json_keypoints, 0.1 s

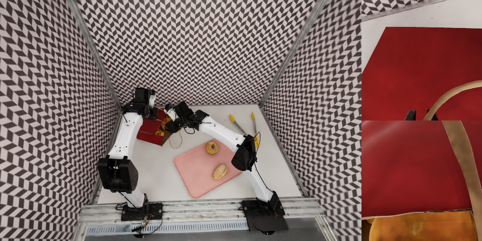R 409 161 186, 39 56 -73, 72 -68 -13, 68. L 438 259 263, 63 -9 -77, -23 -97 -8, 8. Camera -112 116 881, 62 -2 -78, -3 -100 0
{"right": {"points": [362.0, 93.8, 273.5, 376.9, 191.0, 191.9, 440.6, 131.5, 180.1]}, "left": {"points": [363.2, 269.3, 355.9, 435.2, 245.4, 261.9, 441.6, 272.6, 264.1]}}

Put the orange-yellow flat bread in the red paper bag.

{"right": {"points": [367.6, 98.2, 266.5, 386.4, 195.2, 186.4, 447.3, 138.0, 175.6]}, "left": {"points": [363.2, 269.4, 355.9, 435.4, 245.7, 262.0, 441.6, 272.3, 264.1]}}
